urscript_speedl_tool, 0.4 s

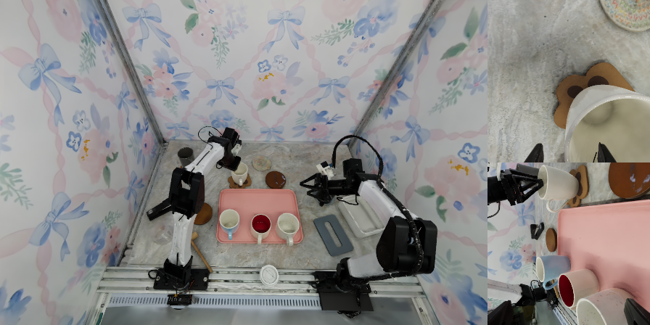R 269 711 437, -83 50 24, 52 85 5, 92. L -48 789 609, 16 94 29, 90 -2 -44, 39. Camera 902, 1 78 63, 100 -1 0

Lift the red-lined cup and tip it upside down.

speedl(in_tool([0.030, -0.089, 0.044, 0.45, 0.19, 0.14]), a=5) # right
rq_move(2) # right
speedl(in_tool([-0.073, 0.089, -0.107, 0.10, 0.11, -0.25]), a=5) # left
rq_move(144) # left
